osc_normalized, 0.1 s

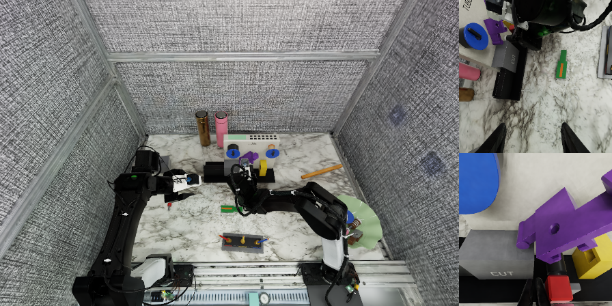R 399 -4 103, 93 -4 -38, -3 -100 3, 3. L 249 209 243, 36 -61 -71, -92 -13 -36, 55. Camera -118 64 887, 63 0 -78, -1 -100 -1

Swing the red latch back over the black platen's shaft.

[0.000, -0.051, 0.004, 0.008, -0.005, -0.001, 0.95, 0.000, 0.000, 0.000, 0.000, 0.000, 0.000, -0.20]
